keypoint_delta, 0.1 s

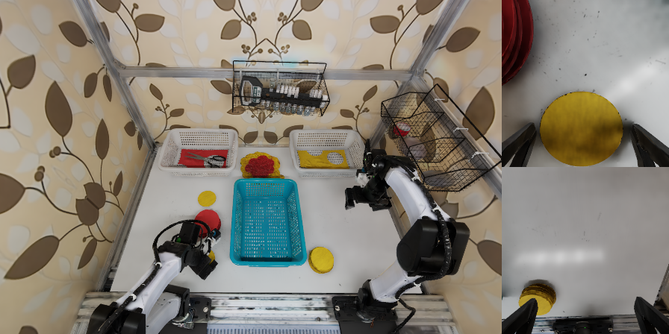R 403 749 403, 0 100 -1, 100 0 -6, 93. L -171 886 260, 20 96 21, 74 -1 -67, 92. Camera 900, 0 79 62, 100 0 0

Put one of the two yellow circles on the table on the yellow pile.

R500500500495500500504500500 L499501500503500496497499503
